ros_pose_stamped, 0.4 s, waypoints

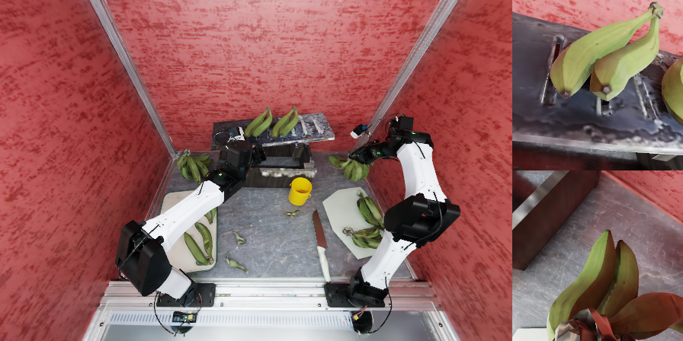R 482 -370 258, 56 30 -78, 56 -82 9, 26. L 452 77 325, 94 -20 -26, -8 -91 40, 77. Camera -51 59 797, 63 -1 -77, 0 -100 1
right_pose: {position: {x: 0.4818, y: -0.3698, z: 0.2584}, orientation: {x: -0.895, y: -0.294, z: -0.330, w: 0.057}}
right_gripper: {position: 0.0264}
left_pose: {position: {x: 0.4518, y: 0.0768, z: 0.3247}, orientation: {x: 0.789, y: 0.091, z: 0.577, w: 0.190}}
left_gripper: {position: 0.0767}

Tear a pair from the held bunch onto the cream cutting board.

right_pose: {position: {x: 0.4090, y: -0.3448, z: 0.2825}, orientation: {x: -0.885, y: -0.353, z: -0.293, w: 0.075}}
right_gripper: {position: 0.0158}
left_pose: {position: {x: 0.4265, y: 0.0710, z: 0.3189}, orientation: {x: 0.836, y: 0.093, z: 0.492, w: 0.225}}
left_gripper: {position: 0.0691}
